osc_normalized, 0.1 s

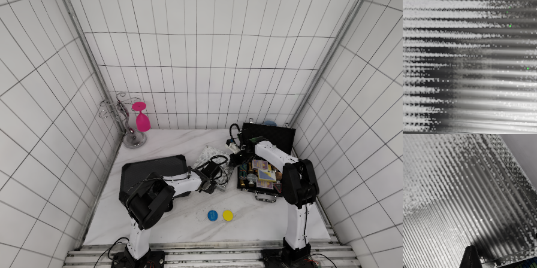R 417 -113 80, 12 41 -90, 48 -82 -31, 0. L 326 24 25, 39 -14 -91, -44 -90 -5, 20. Camera -100 76 877, 68 -3 -73, -2 -100 2

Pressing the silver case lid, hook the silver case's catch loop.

[0.000, 0.000, 0.000, 0.000, 0.000, 0.000, 1.00, 0.000, 0.000, 0.000, 0.000, 0.000, 0.000, 0.40]
